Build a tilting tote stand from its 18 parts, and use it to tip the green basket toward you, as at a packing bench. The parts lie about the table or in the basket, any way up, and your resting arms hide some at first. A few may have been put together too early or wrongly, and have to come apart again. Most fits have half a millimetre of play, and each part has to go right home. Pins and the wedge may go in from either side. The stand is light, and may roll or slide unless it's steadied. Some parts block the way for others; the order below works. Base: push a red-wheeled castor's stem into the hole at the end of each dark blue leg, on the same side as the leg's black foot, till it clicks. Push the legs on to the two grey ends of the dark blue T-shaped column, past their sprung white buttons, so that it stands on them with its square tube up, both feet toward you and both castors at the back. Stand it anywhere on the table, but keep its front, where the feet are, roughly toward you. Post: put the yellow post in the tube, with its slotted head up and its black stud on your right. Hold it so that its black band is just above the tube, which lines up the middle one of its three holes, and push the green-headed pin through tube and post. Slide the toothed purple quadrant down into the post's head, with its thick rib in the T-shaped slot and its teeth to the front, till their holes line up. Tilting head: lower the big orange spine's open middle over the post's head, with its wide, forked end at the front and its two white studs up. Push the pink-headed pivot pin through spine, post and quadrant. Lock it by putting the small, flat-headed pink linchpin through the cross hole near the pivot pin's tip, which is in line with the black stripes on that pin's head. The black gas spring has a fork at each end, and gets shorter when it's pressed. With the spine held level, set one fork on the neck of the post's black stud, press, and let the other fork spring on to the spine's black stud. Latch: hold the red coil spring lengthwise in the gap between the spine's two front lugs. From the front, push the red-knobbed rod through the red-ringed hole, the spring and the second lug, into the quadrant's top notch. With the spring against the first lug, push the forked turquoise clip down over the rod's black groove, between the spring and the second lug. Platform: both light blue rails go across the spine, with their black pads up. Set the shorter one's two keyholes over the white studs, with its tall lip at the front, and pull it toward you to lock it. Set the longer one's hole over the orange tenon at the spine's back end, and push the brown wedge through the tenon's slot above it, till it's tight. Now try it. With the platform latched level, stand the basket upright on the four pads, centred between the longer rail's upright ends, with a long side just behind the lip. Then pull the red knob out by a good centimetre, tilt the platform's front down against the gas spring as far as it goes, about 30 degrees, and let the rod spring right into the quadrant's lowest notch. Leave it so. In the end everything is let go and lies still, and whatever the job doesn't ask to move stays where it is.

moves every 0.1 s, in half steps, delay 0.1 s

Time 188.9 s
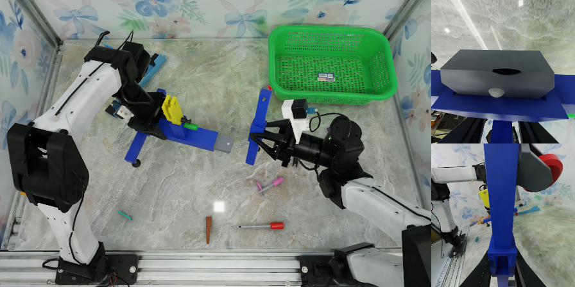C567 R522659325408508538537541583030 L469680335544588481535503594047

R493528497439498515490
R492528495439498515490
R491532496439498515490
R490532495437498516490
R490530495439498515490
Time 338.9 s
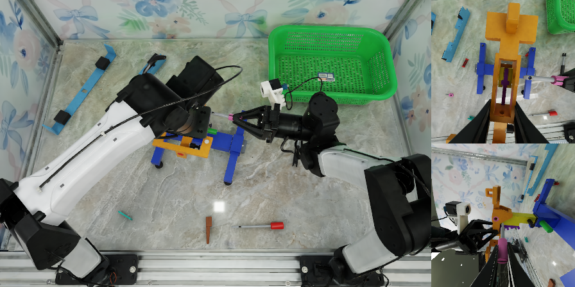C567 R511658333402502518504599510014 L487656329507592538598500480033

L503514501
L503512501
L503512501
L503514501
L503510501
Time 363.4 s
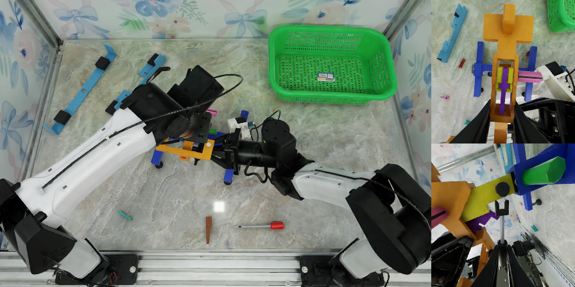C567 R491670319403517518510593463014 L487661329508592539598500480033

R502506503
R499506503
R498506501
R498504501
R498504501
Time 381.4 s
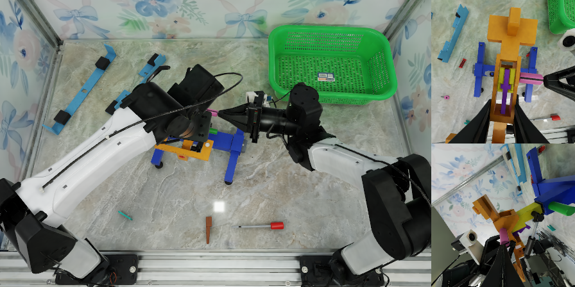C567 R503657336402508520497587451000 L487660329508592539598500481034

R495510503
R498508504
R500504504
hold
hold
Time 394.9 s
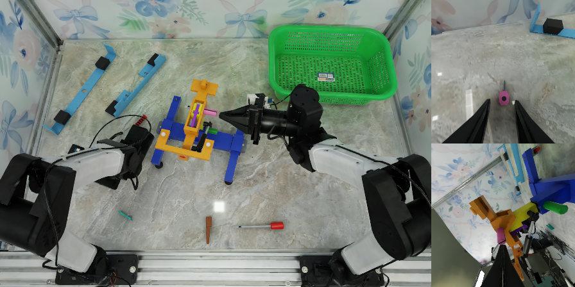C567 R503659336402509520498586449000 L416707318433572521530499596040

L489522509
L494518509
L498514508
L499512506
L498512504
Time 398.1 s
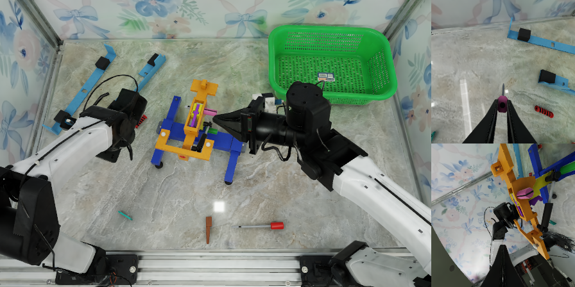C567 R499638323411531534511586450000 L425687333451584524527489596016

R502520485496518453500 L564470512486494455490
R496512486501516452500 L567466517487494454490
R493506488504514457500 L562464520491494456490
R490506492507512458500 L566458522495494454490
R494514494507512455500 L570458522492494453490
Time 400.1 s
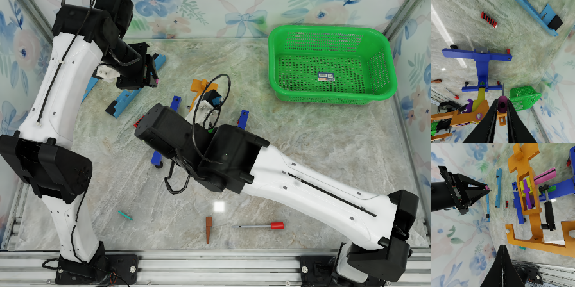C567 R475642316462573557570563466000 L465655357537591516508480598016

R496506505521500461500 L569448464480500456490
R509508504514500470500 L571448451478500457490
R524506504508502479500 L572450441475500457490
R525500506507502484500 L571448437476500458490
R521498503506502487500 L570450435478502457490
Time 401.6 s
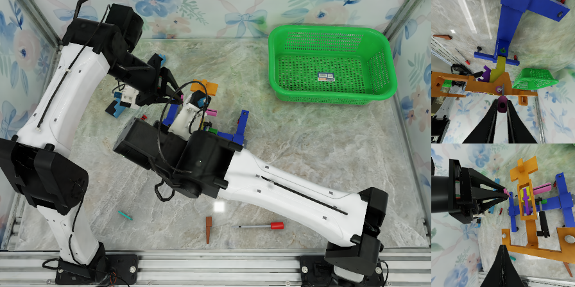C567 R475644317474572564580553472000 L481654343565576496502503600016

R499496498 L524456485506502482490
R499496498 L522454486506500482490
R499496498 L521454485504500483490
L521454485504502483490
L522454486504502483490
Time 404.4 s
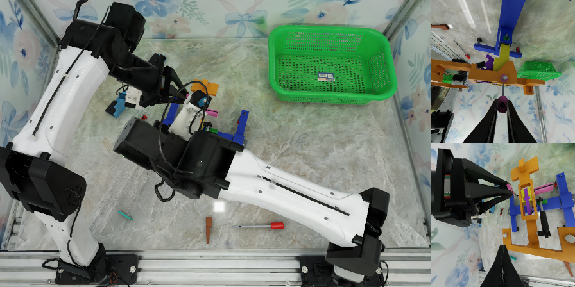C567 R475643317474572564580554472000 L485648341569572497503501600016

L504506502
L503504501
hold
hold
hold
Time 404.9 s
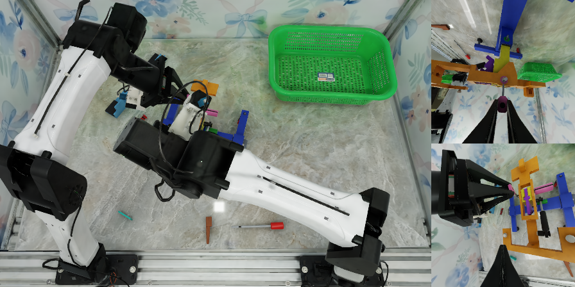C567 R475643317474572564580554472000 L485649341569572497502502600016

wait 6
L500504500
L500508500
L500510500
L500510500
L500510500
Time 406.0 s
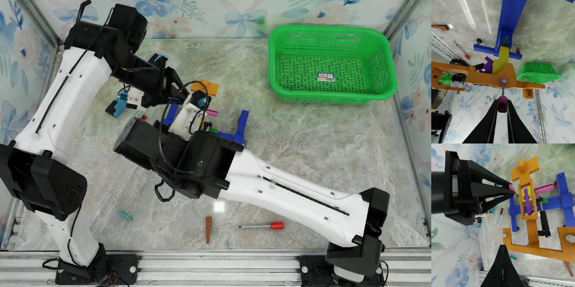C567 R475643316473572564580554472000 L485650341569572497502502600016

L499512498
L499510498
hold
L499494498
L499494498
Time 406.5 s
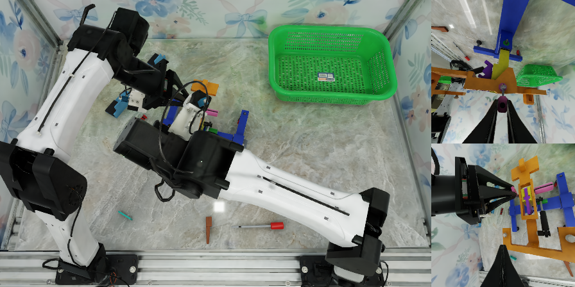C567 R475643316473572564580554472000 L485653341569572496502503600016

L499494498
L499494498
L499494498
L499494498
L499494498
L499494498
L499492498
L499492498
L499494498
L499496498
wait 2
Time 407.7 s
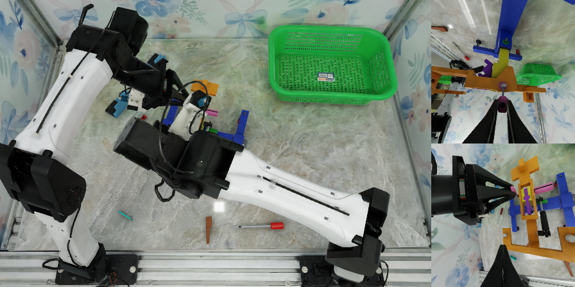C567 R475643316473572564580554472000 L485652341569572497502502600016

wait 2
L500508500496498500490
L497516499494496501490
L497522499494496501490
L497524499495496503490
L499514498
L499508498
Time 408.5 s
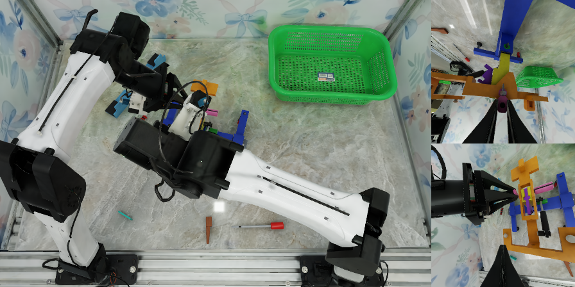C567 R475643316473572564580554472000 L485656341569573496502504600016

L497510499
L497510499
L497510499
L500506500
L500504500496496500490
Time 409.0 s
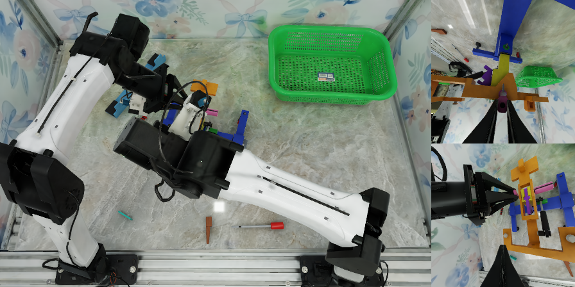C567 R475643316473572564580554472000 L485656341569572497502502600016

L500502500
L501500502497498499490
hold
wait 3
L500500500497498499516
L500500500497498499516
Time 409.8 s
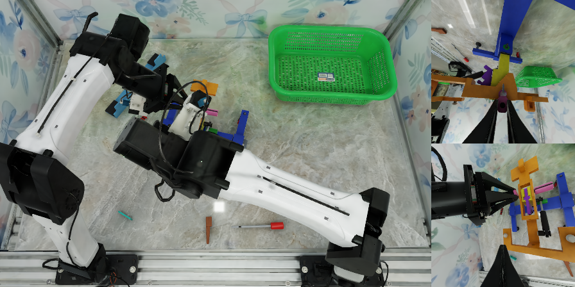C567 R475643316473572564580554472000 L485656341569572497501503600018

L500500500497498499513
hold
hold
hold
hold
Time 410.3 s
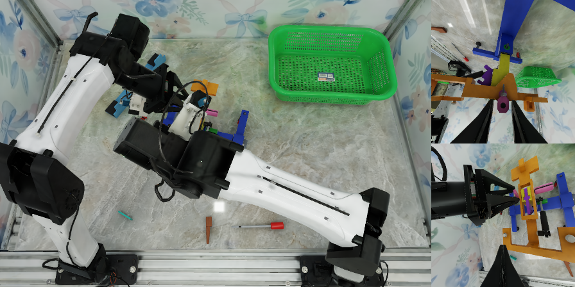C567 R475643316473572564580554472000 L485656341569572497500504600031

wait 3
R527498486498490489518 L483480503
R552494470497480480518 L465460505
R558490468496478479514 L464458506
R567480463497472476519 L464486506508510505500
R572484460497468473519 L471520499514522510500
R563500465496472472510 L480532498514522510500
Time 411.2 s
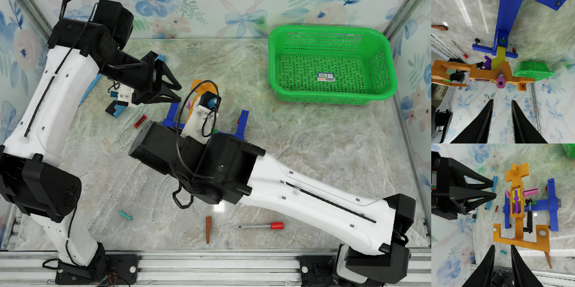C567 R483641311473575560586547480031 L480647342570572501500499600031

R568508462497468469510 L476536508521526515500
R573514462496464467510 L471542514528530518500
R560518467496470472505 L472542513522524517500
R556516469495468473500 L469550515525528517500
R553522472495462470500 L467558516527532521500
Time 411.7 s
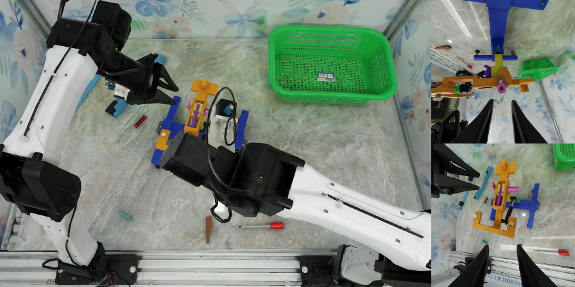C567 R495642304475580554595532495045 L478649342567575501515486598031

R558536468493456467500 L462562519534536524500
R559538470492454465500 L461560524538540523500
R556542472493450469500 L459562525538542523505
R553546472491448470500 L459556528541544524505
R550554471490446473500 L459558528539546525500
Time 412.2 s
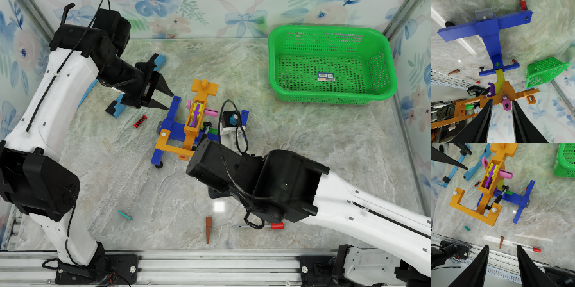C567 R506649298479587545597515518045 L473657344560580501537472589034

R542554474491444478500 L459558525539546525500
R541556475493444481500 L459558525538548526500
R536554475493442485500 L458560526536548527500
R535554476493440488500 L458556526536548527500
R533552477495440492500 L458558526535548525500
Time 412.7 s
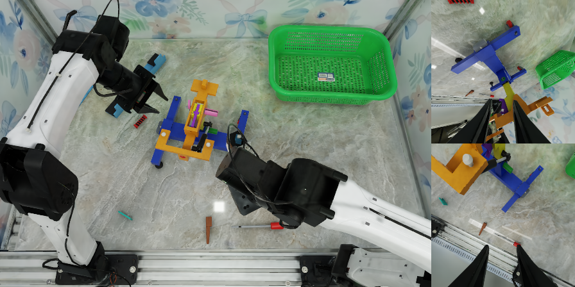C567 R519663292481593531587502550045 L466664346550586504563460566035

R533554474494438494500 L458560526533550527500
R532556473495438496500 L456558528531550528500
R532556473496436500500 L457558529531552528505
R531556474497436502500 L456562528530552529505
R531554474499436506500 L455566526527552528500
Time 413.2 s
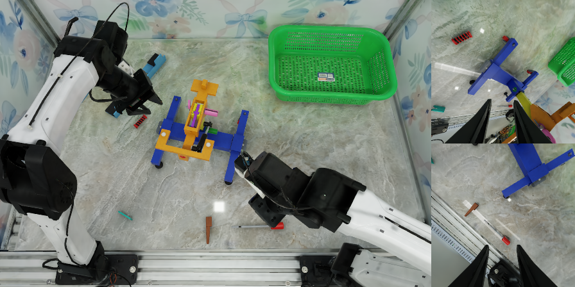C567 R528674287478595521569500573045 L461670348542590506581459542038

R528554473499434510500 L455564526525552529500
R530554472501434513500 L456562528524552530500
R528554473502434515500 L456562528524554530500
R527554471505432516500 L457562525521554529500
R526554470507432519500 L454562524521554529500
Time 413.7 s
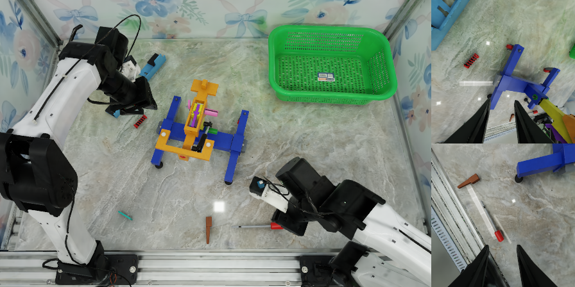C567 R539687283470595511542502591045 L456678350533594507594466510040

R527554467509432522500 L455562526519554531500
R525550468510436524500 L457558525518554529500
R510530475508446521500 L463548521513542525500
R494510483506460517500 L462550519513542525500
R484496489504472514500 L461552520511544526500
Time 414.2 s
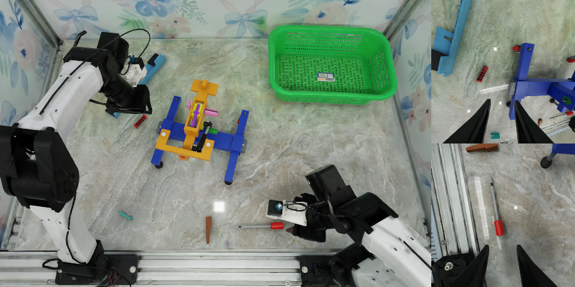C567 R547698279461592505514501599045 L450685353524597509596478481040

R485496491499482510500 L459556521511548526500
R488498489497490507500 L459554521509544525500
R491498489494494506500 L463550516508540524500
R493498488494494506500 L471540514506530520500
R494500490496496505500 L474536511504526518500
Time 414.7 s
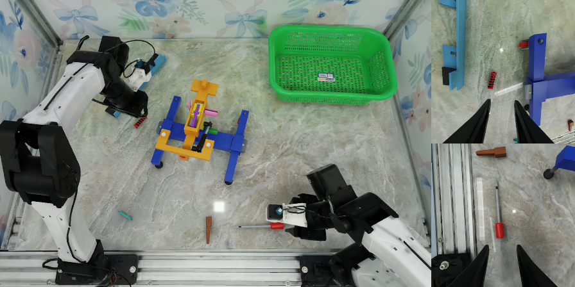C567 R546698279457590505506498600045 L446690355517598510590489458040

R497500492 L474536511503524517500
R499500494 L473538510503524517500
R501502494 L473540510502524515500
L473542510501524516500
L475536509501518513500
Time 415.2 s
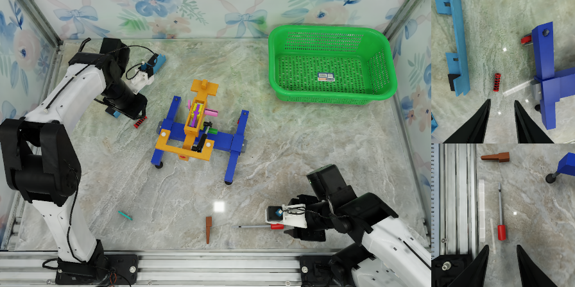C567 R545697278455589503504499600045 L444692356512599510584495447040

L481532507500512512500
L483526506501508509500
L484524505501506509500
L484524505500504507500
L485524502500504507500
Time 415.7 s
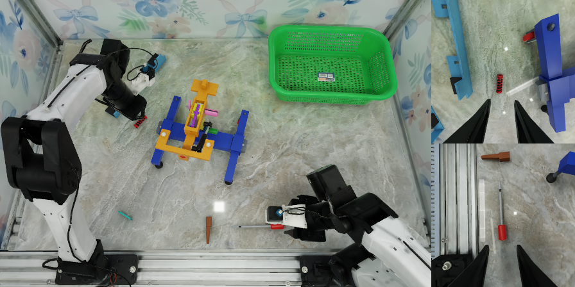C567 R545698278455589503504499600045 L443694357510599511581498442040

L488520503499504506500
L491514501
L497506502
hold
hold
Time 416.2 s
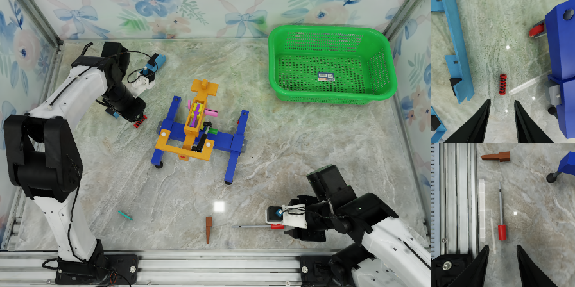C567 R545698278455589503504499600045 L441697357508599510580499441040

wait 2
R496522500499498498495
R491540501499494498495
R488544500499494498500
R485536510504496500500
R482526516508498502500
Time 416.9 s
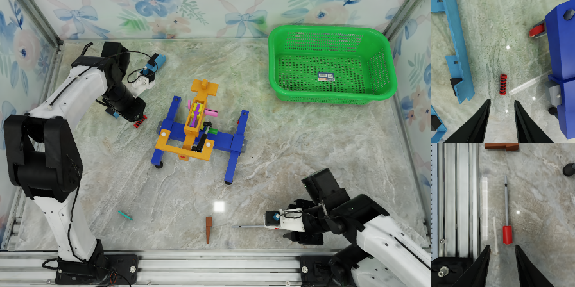C567 R545704275457590498502504600041 L441697357508599510580500440040

R483522518509498504500
R486520518508498502500
R490512518508500502500
R489510516507500500500
R490512514507500500500
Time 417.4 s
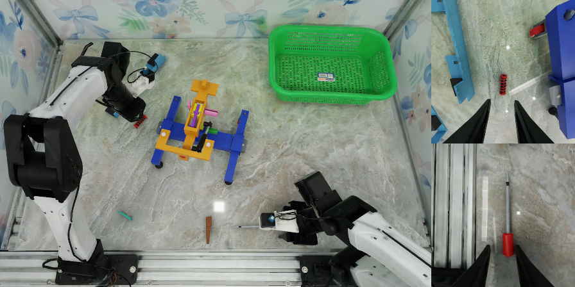C567 R543708275456590498500503600041 L441697357508599510580500440040

R489514512
R490518511
R491510513
R494506513506502501500
R496502512
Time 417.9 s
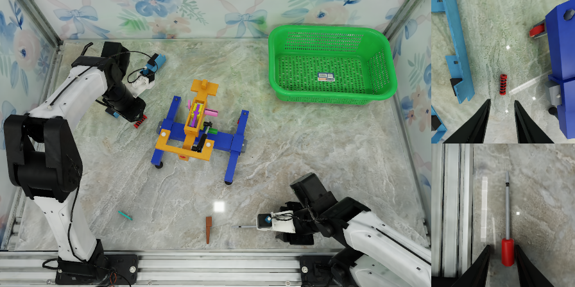C567 R541711276456590498500502600041 L441697357508599510580500440040

R499502510
R500502507
R500502507
R500502507
R500502504
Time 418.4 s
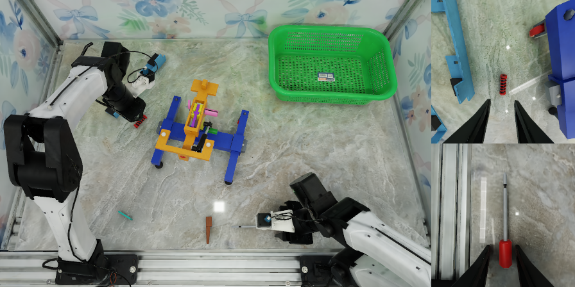C567 R541711276456590499500501600041 L441697357508599510580500440040

hold
hold
hold
hold
R503502501501500497460
R503502501501500497460
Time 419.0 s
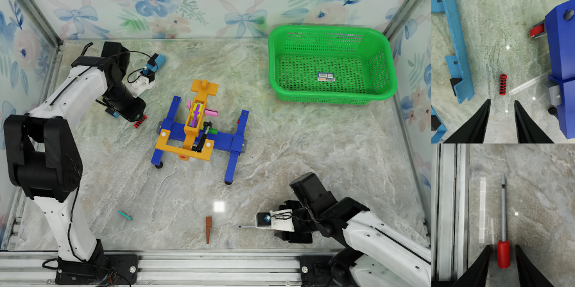C567 R541711277455590500500500600019 L441697357508599510580499440040

R502502499499500498481
R502502499499500498484
R502500499499500498484
R502500499499500498484
hold
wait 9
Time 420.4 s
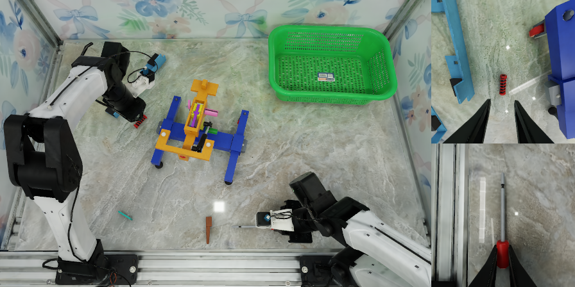C567 R541711277456590500500500600017 L441697357508599510580499440040

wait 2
L501520502
L501538502501502502500
L501546502
L502554496
L503550498498504501500
L503544498
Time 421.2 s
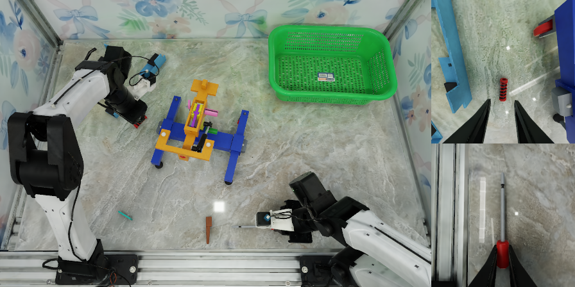C567 R541711277456590500500500600017 L441702358508599511580500440040

L502538499
L502530499
L502528496
L501530494
L502534492
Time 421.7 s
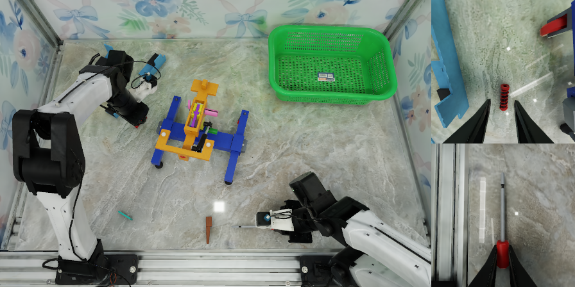C567 R541711277456590500500500600017 L441705359508599512580500440040

L500536493
L502530492
L500524493
L501518490
L501518490
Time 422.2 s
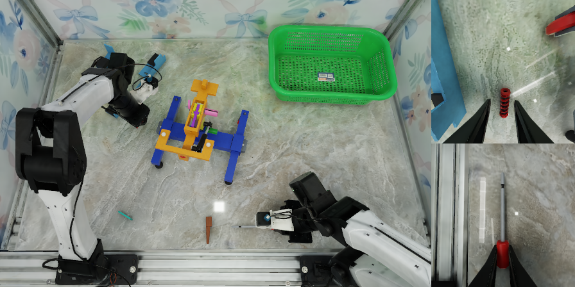C567 R541711277456590500500500600017 L441708359508599512580501440040

L500518488
L500518488
L500514488
L500510493
hold
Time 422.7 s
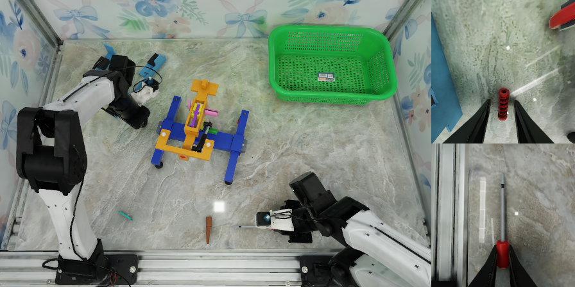C567 R541711277456590500500500600017 L441710358508599510580500440040

hold
hold
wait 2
L500500500500500500460
L500500500500500500460
L499500498500500500484
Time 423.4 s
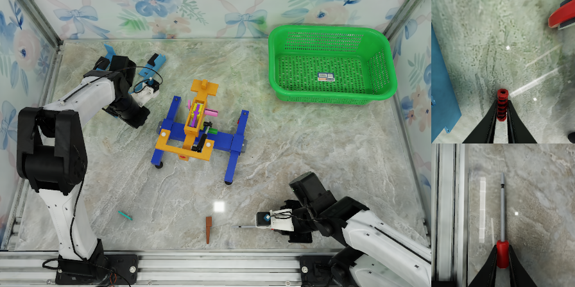C567 R541711277456590500500500600017 L442710358508599510580500439015

L500500500500500500487
L500500500500500500487
L500500500500500500487
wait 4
R497470499 L499470498
R497438499 L501438497
R478414499506508499490 L510404496502498496490
R460402499512516500490 L519372493506496494490
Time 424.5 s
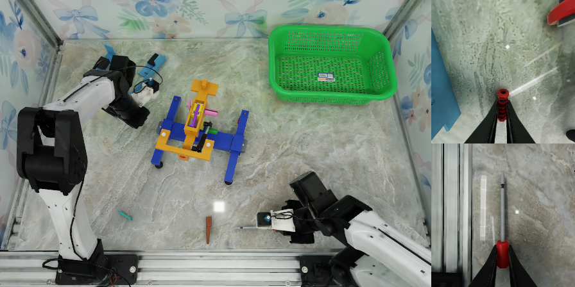C567 R541707277458591500500500600017 L442709357508599509579499439014

R450422491512526500490 L530360488508492490490
R452440495512538500490 L538358481509490487490
R452452502514546503490 L539370476507486484490
R446448512516548511490 L539382471504486483490
R442442520518550517490 L539384468503484482490
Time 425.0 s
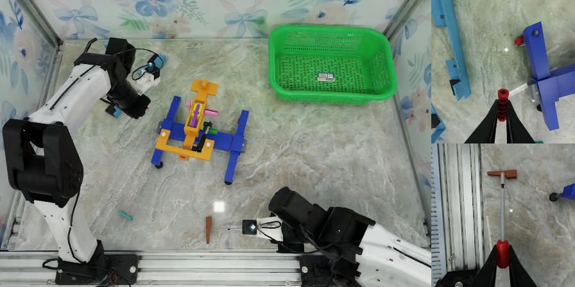C567 R532695273462592512506490599017 L447690356511599512580498440014

R436438526519550523490 L539382471506484482490
R432438524518548529490 L540378470506484482490
R431436522517546534490 L540376470504484481490
R430434520516544537490 L539378468504486481490
R429432518514540541490 L539380464502486480490
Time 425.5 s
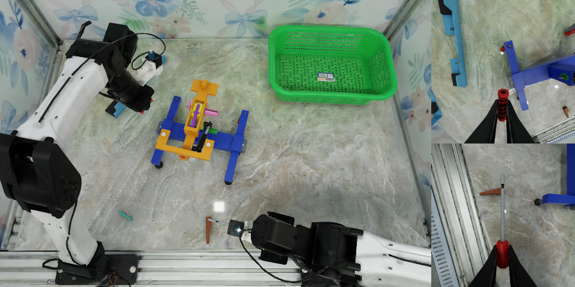C567 R524689272462588528527481595017 L455675352518597514583492445014

R429432518513538544490 L540382458502486480490
R431432517513538546490 L541384456502486480490
R430432516511536547490 L545392444499484479490
R427430512509534549490 L547398435496484479490
R430430513507532550490 L547406433493482478490
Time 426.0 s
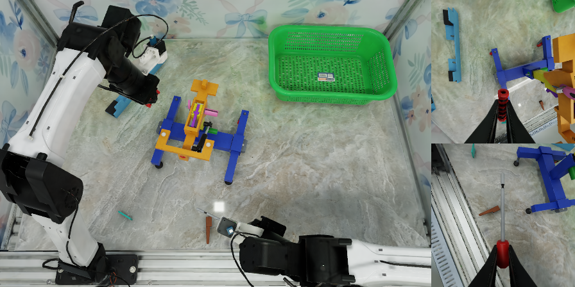C567 R515684272456580542545479587017 L463659347525596514585485450014

R431428510505530553490 L550418426488480477490
R433428509503530554490 L552432421482478476490
R434428508502528553490 L550440417480478475490
R434428508501528554490 L550450414478478476490
R434428508499526555490 L551458412476478480490
